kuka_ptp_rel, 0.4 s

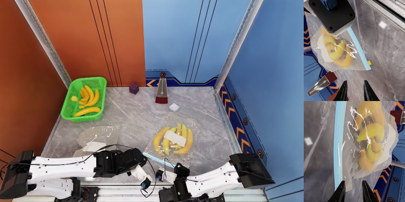R joints 99 66 23 -59 50 22, 115 -196 63, 79 -3 -62, 61 -13 78, 27. L joints -75 77 48 -24 -14 78, 128 -20 127, 39 -51 -77, -38 67 -63, 26. Camera -132 -63 880, 65 0 -76, 0 -100 0

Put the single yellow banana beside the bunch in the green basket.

R: PTP_REL {A1 1.63, A2 6.92, A3 -2.03, A4 6.36, A5 -0.84, A6 3.59}
R: GRIP(28.0)
L: PTP_REL {A1 0.09, A2 -0.06, A3 -0.07, A4 0.14, A5 0.03, A6 0.18}
L: GRIP(25.8)
